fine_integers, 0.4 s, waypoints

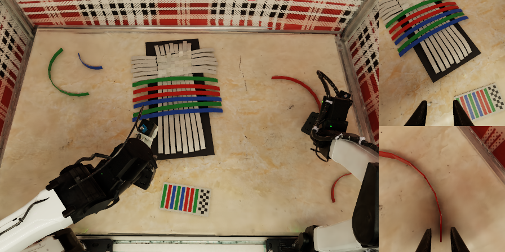R 362 -405 36, 53 -33 -78, -53 -85 1, 26. L 220 106 162, 56 -28 -78, -45 -89 0, 31. Camera -2 8 859, 40 -1 -92, -1 -100 1
36196,-40472,3630,26950,-7652,9407,2593,21992,10613,16232,27512,-6541,9773,3084

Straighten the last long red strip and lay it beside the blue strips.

36251,-40658,1437,26860,-7693,9400,2600,21990,10615,16247,27511,-6550,9769,3090
